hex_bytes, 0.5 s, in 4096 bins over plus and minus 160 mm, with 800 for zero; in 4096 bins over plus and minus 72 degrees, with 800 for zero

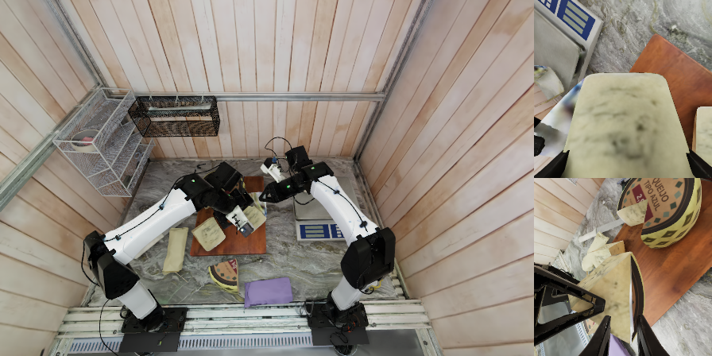R -8 641 439, -73 67 9, 58 55 61, 22. L -83 668 393, 40 89 23, -73 46 -50, 86. Camera 890, 0 77 63, 100 0 0

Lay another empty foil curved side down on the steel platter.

7FD805803803802804FFF7FE80980A7F87FF7FC1BD
